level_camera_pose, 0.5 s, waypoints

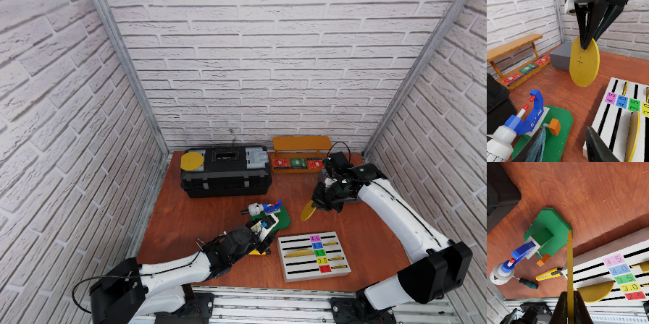R 252 681 376, -28 95 15, 83 32 -46, 4. L 91 704 310, 75 27 61, 59 13 -79, 39. Camera 894, -1 76 65, 100 2 0
R563670344472595515583532454004 L523676328575527561559513421039

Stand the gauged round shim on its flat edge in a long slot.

R560673335448585501566541437000 L536679321564531570559538429040
